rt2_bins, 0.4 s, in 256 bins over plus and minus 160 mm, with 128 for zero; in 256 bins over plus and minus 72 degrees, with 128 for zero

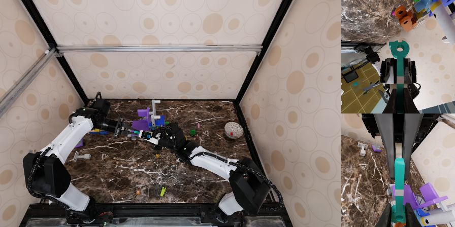R 301 54 226, 46 84 -30, 82 -27 50, 21. L 295 99 261, -6 -93 -38, 83 -25 49, 10. Camera -109 -58 888, 64 -1 -77, 0 -100 1

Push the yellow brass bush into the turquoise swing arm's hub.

0 128 56 137 128 142 103 199 123 133 103 139 95 110 244
